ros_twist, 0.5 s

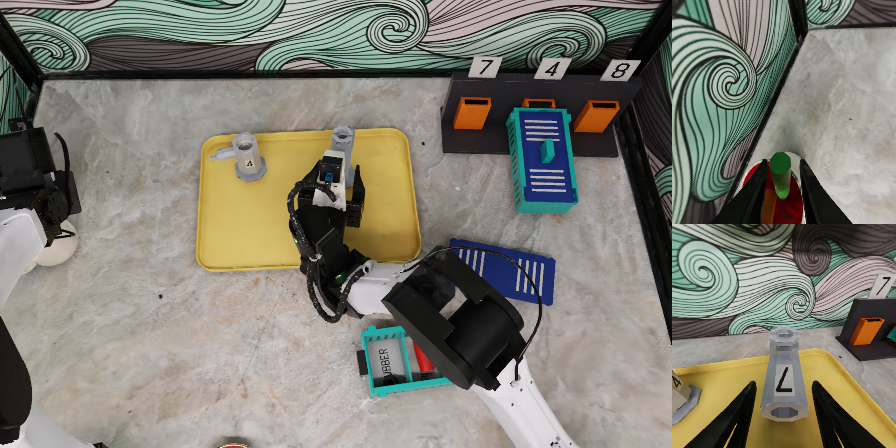R 494 -6 76, 98 -16 -11, -16 -99 1, 59. L 436 465 107, 50 49 -71, 40 -86 -31, 36. Camera 3 2 901, 43 -1 -90, 0 -100 0

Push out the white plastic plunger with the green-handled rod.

right_twist: {linear: {x: -0.004, y: 0.002, z: 0.003}, angular: {x: -0.01, y: 0.00, z: 0.01}}
right_gripper: {position: 0.000}
left_twist: {linear: {x: 0.001, y: 0.002, z: 0.002}, angular: {x: 0.00, y: -0.01, z: 0.00}}
left_gripper: {position: 0.000}
